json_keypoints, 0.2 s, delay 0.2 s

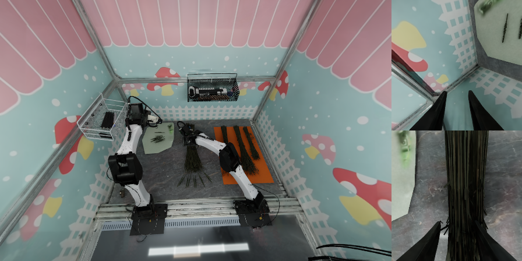R 452 71 58, 48 12 -87, 6 -99 -10, 58. L 539 360 279, 85 12 -52, -53 31 -79, 39. Camera -126 55 884, 65 -4 -76, -5 -100 2
{"right": {"points": [393.8, 56.6, 162.0, 449.1, 109.6, 61.8, 454.1, 32.5, 53.9]}, "left": {"points": [437.9, 345.5, 341.1, 523.8, 369.5, 255.6, 554.9, 351.3, 302.0]}}

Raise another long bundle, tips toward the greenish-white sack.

{"right": {"points": [392.4, 55.3, 155.3, 445.1, 107.7, 53.5, 451.2, 31.0, 46.6]}, "left": {"points": [437.8, 345.5, 341.0, 523.6, 369.5, 255.4, 554.8, 351.3, 301.7]}}
